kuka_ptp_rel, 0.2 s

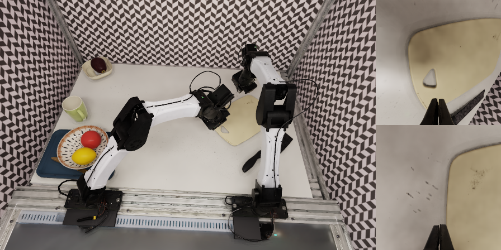R joints 4 133 120 -62 -2 58, 512 -264 82, 25 3 -97, -78 -58 -22, 0. L joints -56 134 114 -39 -1 -88, 333 -169 76, 30 -41 -86, 46 -73 50, 0. Camera -193 -28 844, 55 0 -84, 4 -100 3

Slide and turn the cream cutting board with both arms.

R: PTP_REL {A1 -0.43, A2 1.27, A3 0.79, A4 1.28, A5 -0.08, A6 0.07}
L: PTP_REL {A1 -0.24, A2 1.04, A3 0.52, A4 0.34, A5 0.06, A6 -0.53}
